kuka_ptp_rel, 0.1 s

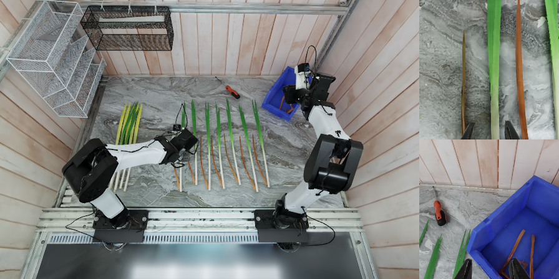R joints -14 95 70 -7 -22 -9, 484 -361 203, 84 19 -51, 17 -98 -8, 31. L joints -47 95 51 -27 -21 -45, 271 99 33, 46 2 -89, 2 -100 -1, 27. Camera -140 -26 895, 48 -1 -88, 0 -100 1

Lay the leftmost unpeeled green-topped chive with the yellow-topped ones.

R: PTP_REL {A1 1.11, A2 -2.05, A3 -4.41, A4 3.79, A5 -3.51, A6 -0.07}
R: GRIP(32.1)
L: PTP_REL {A1 -0.02, A2 -0.05, A3 -0.07, A4 0.08, A5 -0.03, A6 -0.15}
L: GRIP(27.7)
